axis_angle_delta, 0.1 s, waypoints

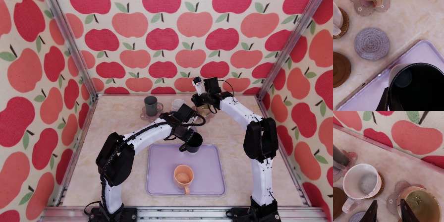R 562 -88 169, 66 34 -67, 46 -89 -1, 34. L 339 -24 138, 32 -38 -87, -64 -76 9, 5. Camera -128 77 882, 64 0 -77, 0 -100 0

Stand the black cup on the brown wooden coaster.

right rotation: 0.21 -0.96 0.18 0.7; gripper: 3.5
left position: 3.1 1.8 4.4; rotation: -0.78 -0.62 0.02 5.0; gripper: 0.0
